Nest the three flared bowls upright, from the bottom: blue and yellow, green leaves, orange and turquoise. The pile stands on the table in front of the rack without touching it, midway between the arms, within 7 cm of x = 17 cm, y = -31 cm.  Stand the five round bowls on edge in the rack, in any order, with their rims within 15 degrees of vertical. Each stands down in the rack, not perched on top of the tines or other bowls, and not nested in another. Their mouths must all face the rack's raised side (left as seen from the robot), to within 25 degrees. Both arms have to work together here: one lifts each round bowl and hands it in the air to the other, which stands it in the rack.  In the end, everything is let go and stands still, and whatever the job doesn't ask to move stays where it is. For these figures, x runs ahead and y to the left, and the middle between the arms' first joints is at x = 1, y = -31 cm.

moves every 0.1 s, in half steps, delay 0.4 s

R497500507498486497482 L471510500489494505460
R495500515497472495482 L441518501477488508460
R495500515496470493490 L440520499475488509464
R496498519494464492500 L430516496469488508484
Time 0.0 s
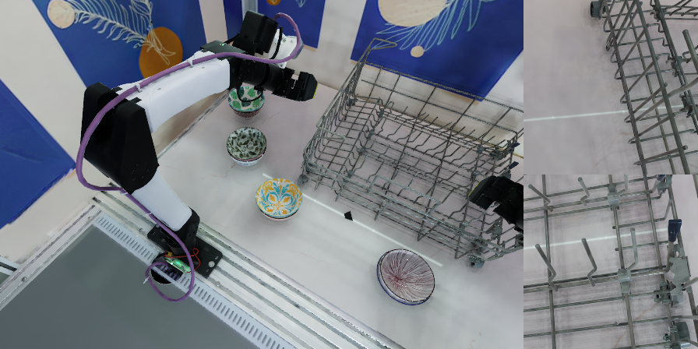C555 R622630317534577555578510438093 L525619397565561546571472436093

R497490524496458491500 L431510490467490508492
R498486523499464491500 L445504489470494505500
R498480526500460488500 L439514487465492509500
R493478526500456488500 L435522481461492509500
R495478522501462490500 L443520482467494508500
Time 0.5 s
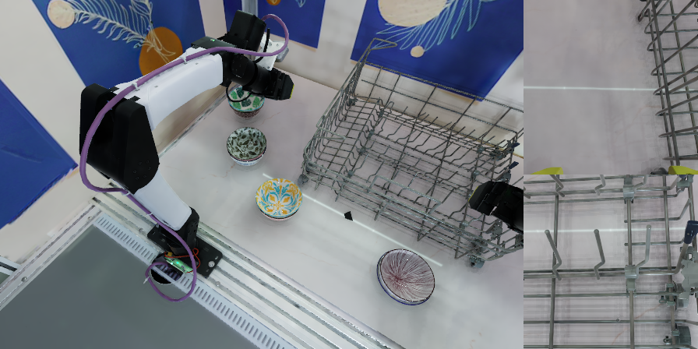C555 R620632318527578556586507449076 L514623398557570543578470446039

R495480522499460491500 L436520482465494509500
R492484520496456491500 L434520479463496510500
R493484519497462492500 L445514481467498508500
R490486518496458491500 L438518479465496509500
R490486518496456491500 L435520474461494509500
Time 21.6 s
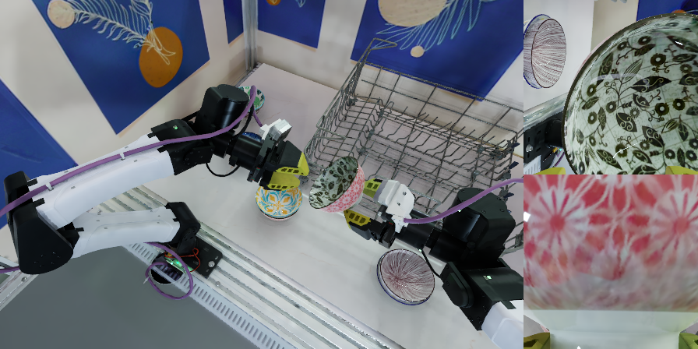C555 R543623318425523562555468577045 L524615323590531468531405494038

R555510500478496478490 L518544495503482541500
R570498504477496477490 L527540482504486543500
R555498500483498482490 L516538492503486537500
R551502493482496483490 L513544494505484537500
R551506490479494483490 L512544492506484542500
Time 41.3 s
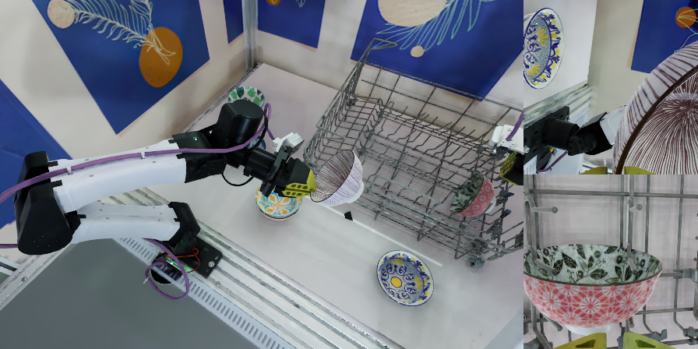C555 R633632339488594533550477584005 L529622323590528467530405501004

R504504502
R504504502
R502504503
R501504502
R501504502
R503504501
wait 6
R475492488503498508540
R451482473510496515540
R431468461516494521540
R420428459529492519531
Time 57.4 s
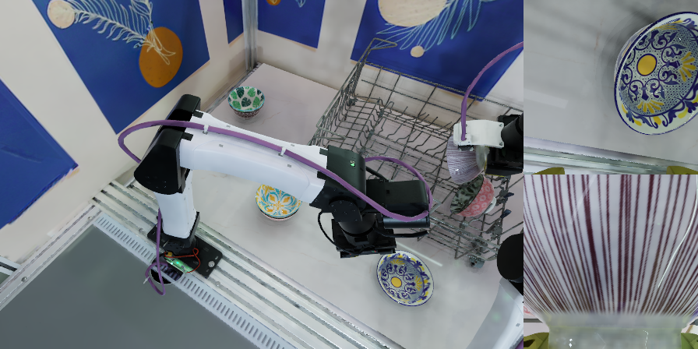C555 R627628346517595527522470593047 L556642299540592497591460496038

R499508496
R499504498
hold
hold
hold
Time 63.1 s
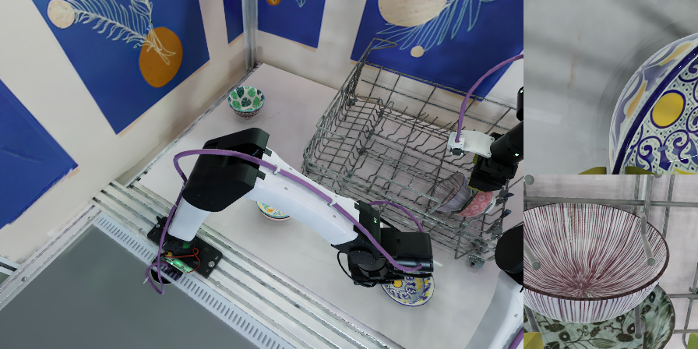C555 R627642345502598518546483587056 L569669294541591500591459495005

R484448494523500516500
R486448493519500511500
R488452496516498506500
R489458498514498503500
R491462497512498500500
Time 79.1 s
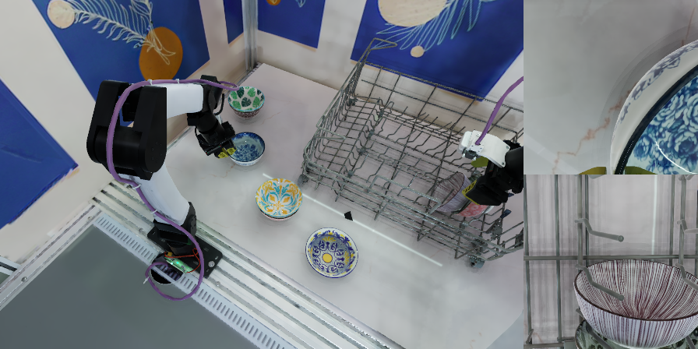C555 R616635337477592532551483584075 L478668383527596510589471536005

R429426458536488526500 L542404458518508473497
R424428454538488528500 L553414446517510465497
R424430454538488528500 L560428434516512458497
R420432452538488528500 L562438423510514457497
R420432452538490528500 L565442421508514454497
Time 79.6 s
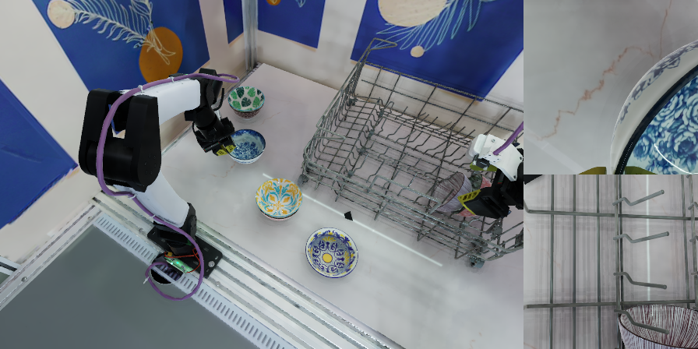C555 R604626328463582544552479583075 L478660380527595512589470534005

R423434455536490529500 L565440428508516454497
R421434454536490529500 L565438428507516452497
R418436451535490532500 L568434429506518451497
R420438452533490531500 L565436431505520453497
R419436450534490533500 L567434434504522452497
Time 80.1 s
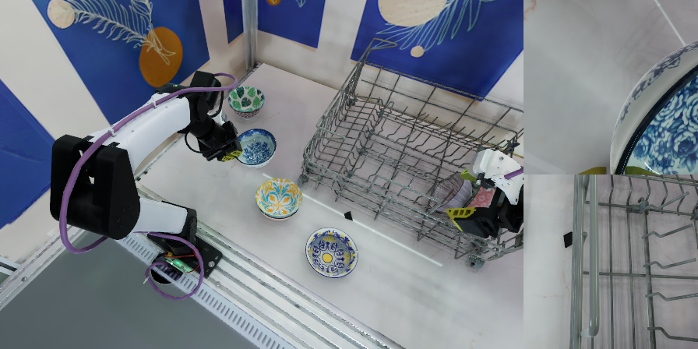C555 R591620318449567553552475582075 L486651367544588517585453524005

R418434449535488532500 L570432435503522450497
R419440450533486531500 L570432442504522452497
R415436448533486531500 L575426446503524450497
R415438448534486533500 L581420452505524449497
R420440447533486531500 L578420455505524449497
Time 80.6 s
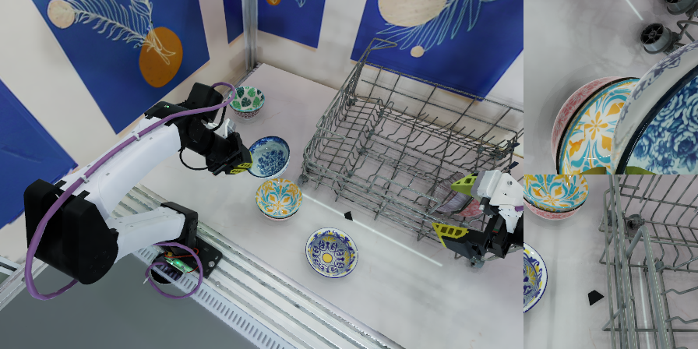C555 R579615309439550561555471578075 L495645353562577512576437516005

R444444465527488523500 L579418453504526447497
R468450485519490514500 L581412452503528446497
R484462494513492508500 L575412458504526447497
R488474493511494505500 L576406455503528446497
R487478492509492503500 L572404457504528447497
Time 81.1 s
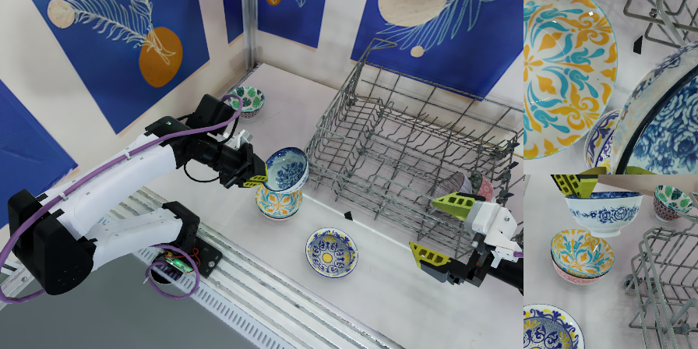C555 R564610299430530565557469576075 L506641341575566499566425510005

R487480492508492502500 L570404457502530448497
R490486492506494501500 L554414469505524456497
R491488494506496501500 L547418476504520459497
R495492496 L542424477505520461497
R498496497 L540428474505520463497
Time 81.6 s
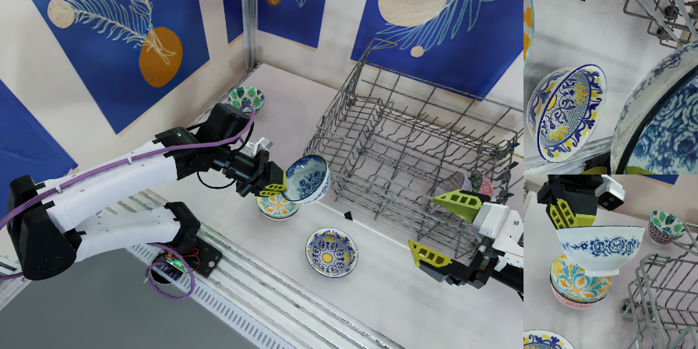C555 R563606298428523565558468575075 L517636331584552485554416507005

L536428474506520465497
L531426477507518464497
L528428481507518464497
L527430482509516466497
L526432481507518467497
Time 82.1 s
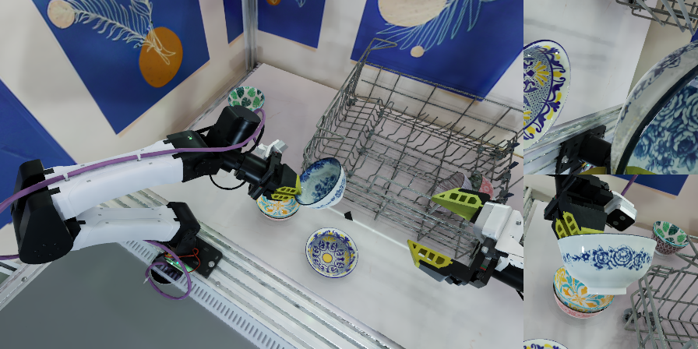C555 R562604298426521564556467576075 L523633327586544476547412507005

R501504502 L525432479507518467497
L519434485508516468497
L514438488509512470497
L511438491510510472497
L511440491508510473497
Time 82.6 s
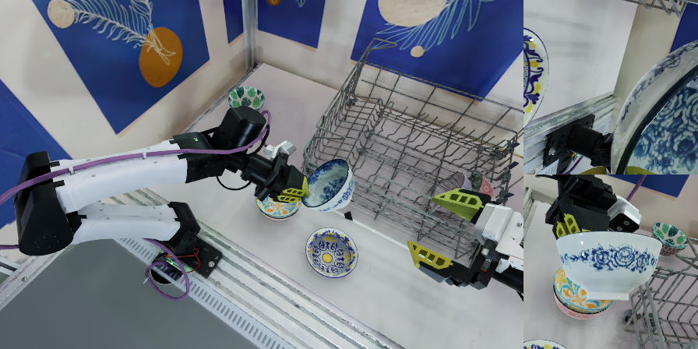C555 R561604298426521564556467576075 L527631324587540471543410506005

L509442489510510475497
L509442492511510473497
L507446493511510476497
L507450496510508479497
L506458498510504482497
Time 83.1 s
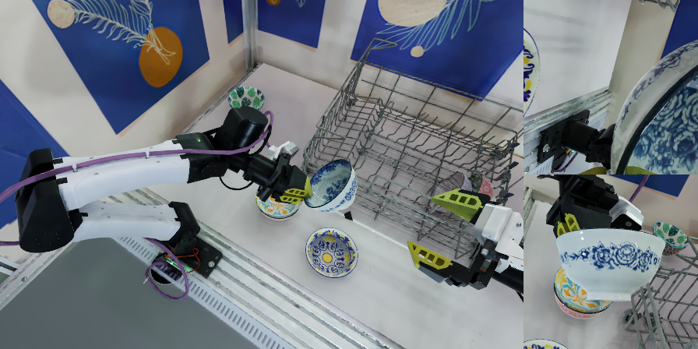C555 R561604298426521564556467576075 L528630324587538469541409506005

L506468501508502487497
L505478504506500491497
L503486505
L502492503
L501496504
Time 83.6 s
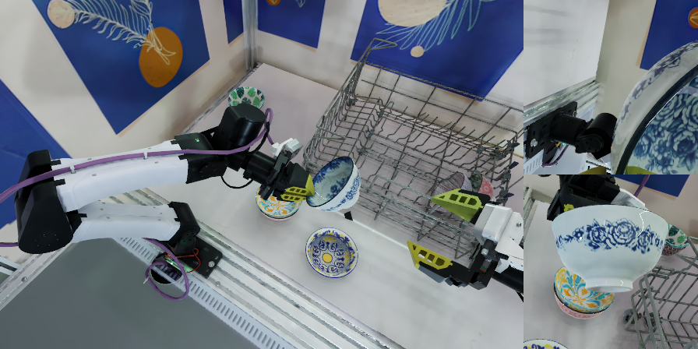C555 R561604298426521564556467576075 L528625322589531466534406503005

hold
L499504503
L501504502
L501504502
L499504503
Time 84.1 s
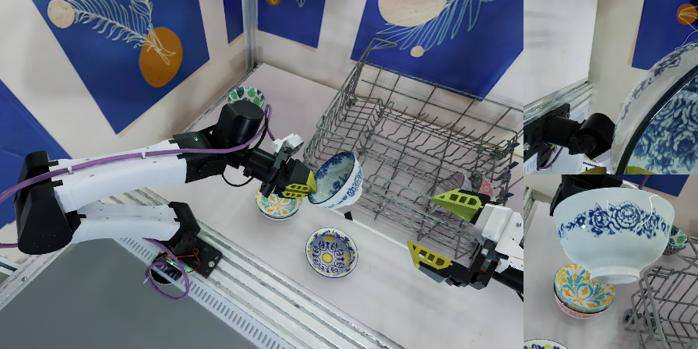C555 R561604298426521564556467576075 L529623322590528466530405501005

L499504503
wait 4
R483516518
R468532538499498498500
R465534545
R471526558503506498500
R473524568507508496500
R475524564505508497500
R479520562508510497500
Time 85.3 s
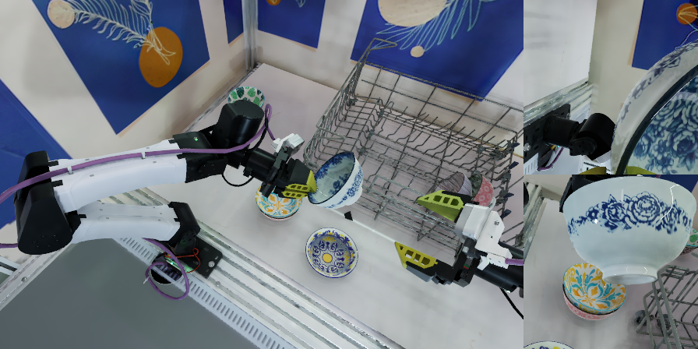C555 R557609299424523560553469579075 L529623322590528466530405500005

R482514557509510499500
R483506550511508498500
R490498540511508498500
R491496534509508499500
R491498530509506499500
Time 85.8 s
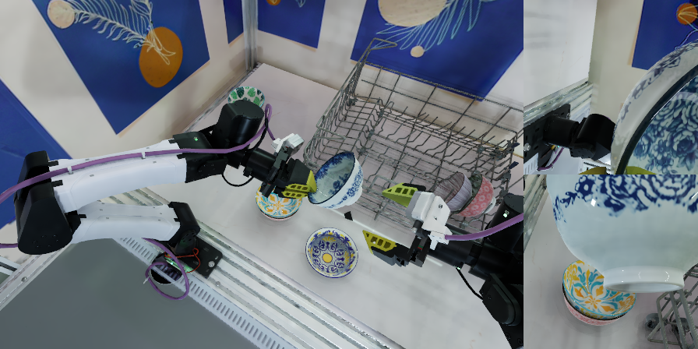C555 R549618308423526559552471580075 L529623322590528466530405500005

R490500528507504500500
R493502526504504499500
R494500523504504499500
R493498522506504498500
R490496521506504498500
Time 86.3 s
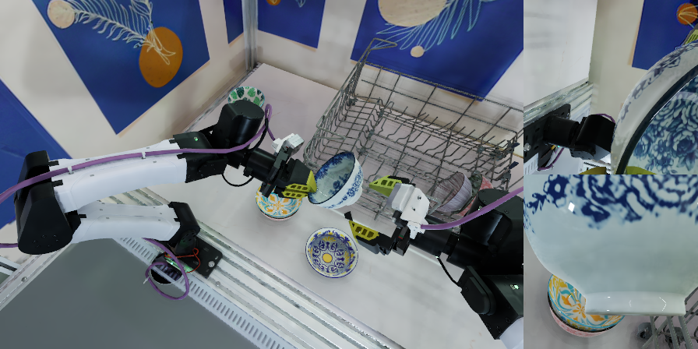C555 R545620314424525560553468579075 L529623322590528466530405500005

R492496520507504500500
R498494518506504501500
R503494515506504501500
R503494512
R504494509
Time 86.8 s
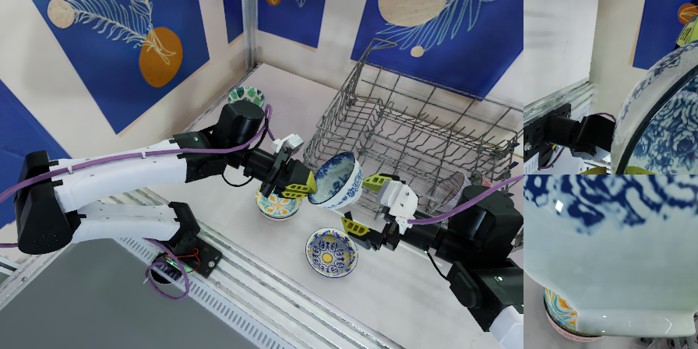C555 R543622316425526561553468579075 L529623322590529466531405500005

R504496509
R503496508
R503496508
R502498506
R502498503
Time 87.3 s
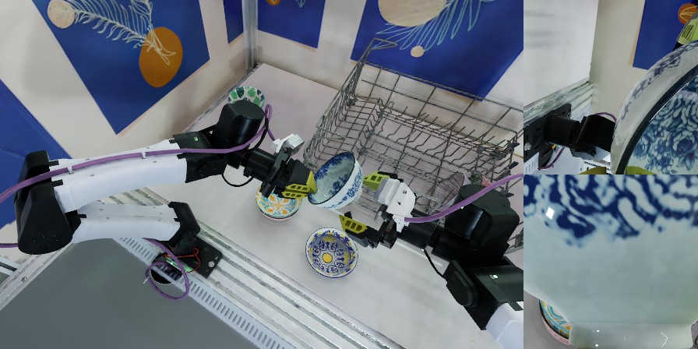C555 R542621317425524561553468578075 L529623322589529466531405500005

hold
hold
hold
R500498500500500500460
R500498500500500500460
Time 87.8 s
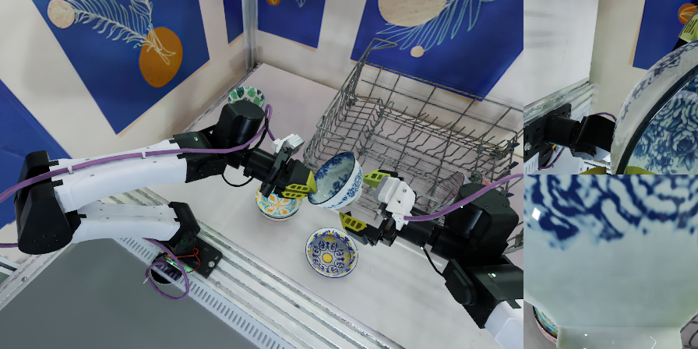C555 R543621318426524562554467577075 L529623322589529466531405500005

R500498500500500500460
R499500498500500500460
R499500498500500500460
R499500498500500500460
L500500500500500500521
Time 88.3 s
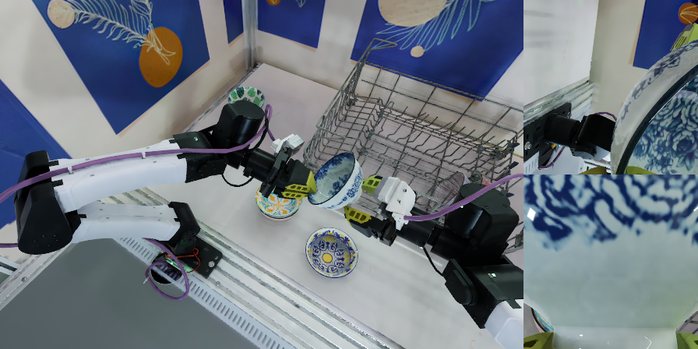C555 R543621319426524563554466577045 L529623322589529466531405500005

L500500500500500500521
L500500500500498500515
R499494498
R497492499
R497490499
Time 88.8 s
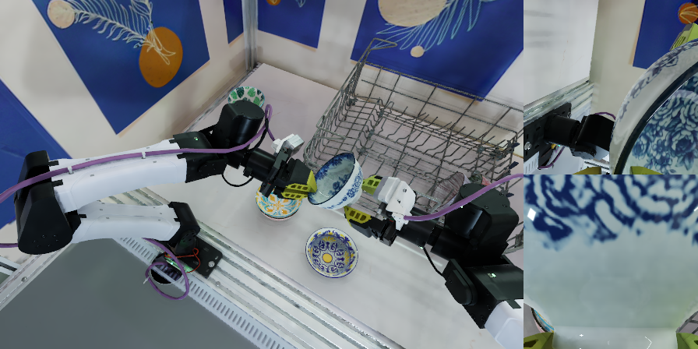C555 R543621319426524563554467577045 L529623322589529466531405500016

R497490499 L473494513
R497492499 L445486522
R500492500 L422480523
R500492500 L436498530506500513515
R500492500 L458520537514498524515
R500492500 L475534521509502525508
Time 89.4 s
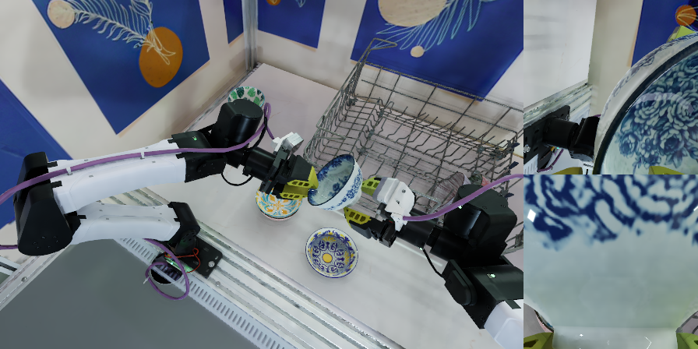C555 R543622318426525563555467577045 L528621324591528468529404500024

R527484511498500489490 L482544524507500529500
R553476522492502481490 L482548531508496531500
R575466530490502473490 L484540544513490530500
R562480521490500478490 L486536533509492525500
R557500510485496477490 L485538532510492527500
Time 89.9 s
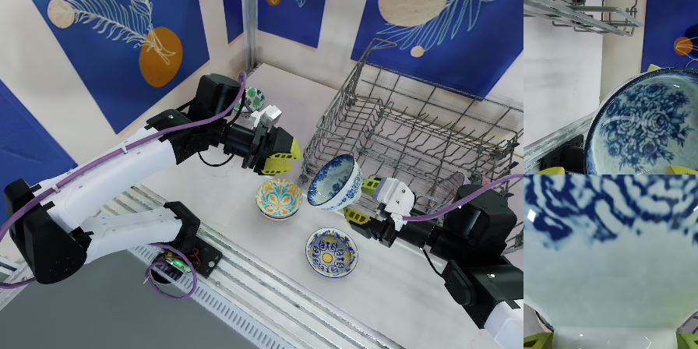C555 R543622318426525562554468577045 L520616335592533479531405490038

R557512506476494475490 L484538537511492528500
R570502516475496473490 L484532549515490531500
R558498508481498479490 L484534534508494526500
R556500501481496479490 L482536534507494529500
R560506501477496477490 L481538537509494532500
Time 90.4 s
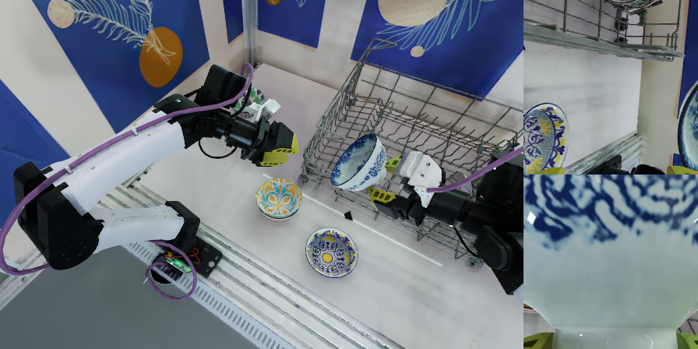C555 R555615325433536565553463576045 L519620344588545489543412483038

R578498513474500472490 L482536545513494534500
R565506505478500478490 L483534533507496529500
R563516497476500478490 L479538533508496531500
R565524493472500475490 L478538539509496535500
R580518505471500474490 L479538545511494538500
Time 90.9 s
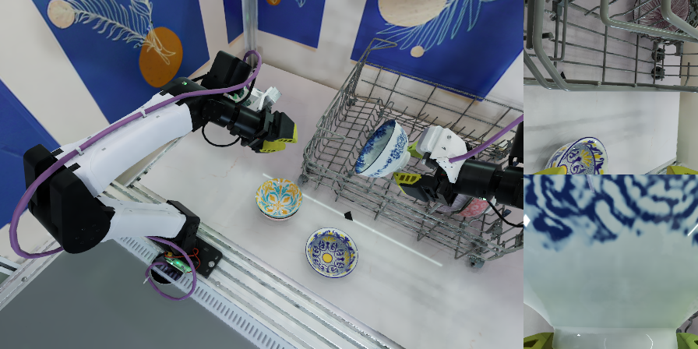C555 R568610331440550563549461578045 L519622354582557500555420475038

R590530505471502471490 L478538550512496540500
R590544496469502470490 L475542550511496543500
R580554488467502472490 L476540547511498543500
R580554488467502472490 L473542546510500544500
R584552490467502472490 L472542545509500547500
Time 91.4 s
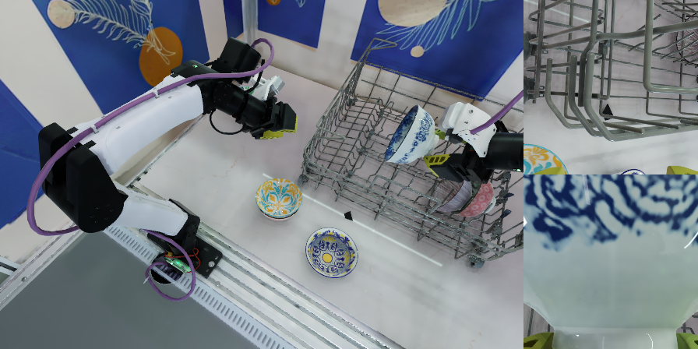C555 R582608338452564560545458579045 L518624364573567511566433468038

R586550489470502472490 L473542542508502545500
R589552489468504473490 L471542540506502546500
R589552487467504472490 L469544540508502548500
R585550487468502473490 L470542539505504547500
R574556489465502468490 L469544544506506553500
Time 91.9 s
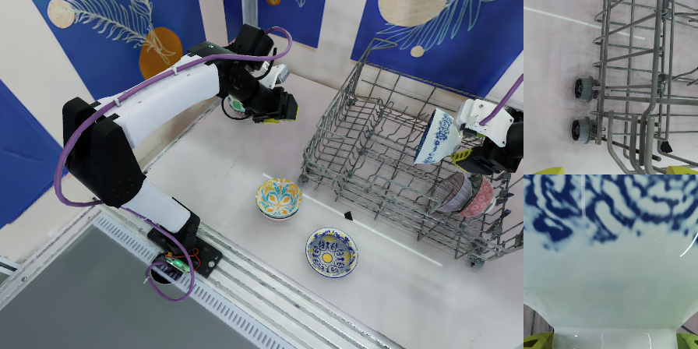C555 R599613342469578554540459582045 L518626376559578522579452462038

R566562490461502463490 L469546551508508559500
R542566494461500459490 L468548557507508565500
R519570497460498454490 L465550556506510568500
R496568501459494453490 L463548556503512570500
R492564506461492452490 L459548554501512571500
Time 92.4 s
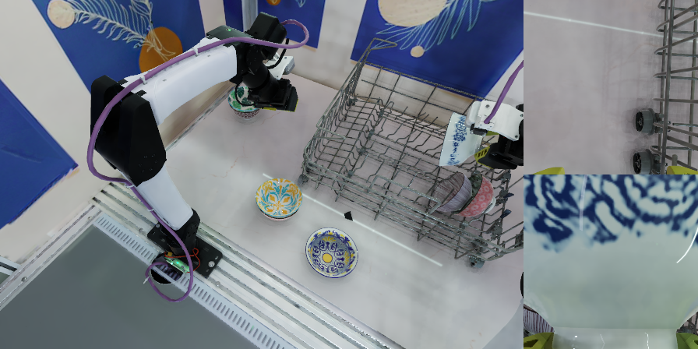C555 R616618346489588547535459584045 L516628389541586531586474457038

R504552499469496463490 L459546551500514572500
R520538487476500475490 L457548547496514574500
R527520480483502485490 L458542520492512560500
R525514479486502490490 L459542515490510557500
R520514480486502493490 L458538509489510555500
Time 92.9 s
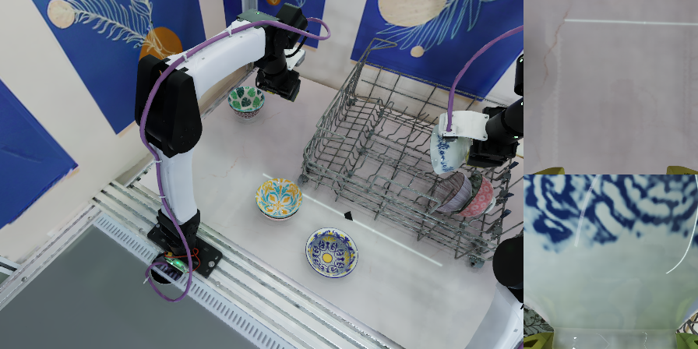C555 R616627351512594533522465591045 L516632406515590540587507452038

R517516482487500494490 L465536516489510553500
R514514481488500496490 L468540502486508545500
R510518482487500499490 L465542494485508543500
R506516484490500499490 L468536492484506542500
R503512491494500502490 L471534495485506539500
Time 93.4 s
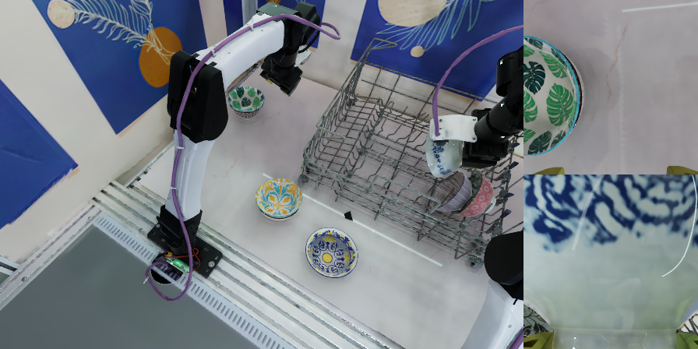C555 R617628351519593530519466592045 L514634417495589545580531448038

R499506496 L472536494485504536500
R498504497 L471540488484504537500
R498504497 L472538490484504537500
R496504498 L473536492484504537500
R496502498 L474538486483504533500
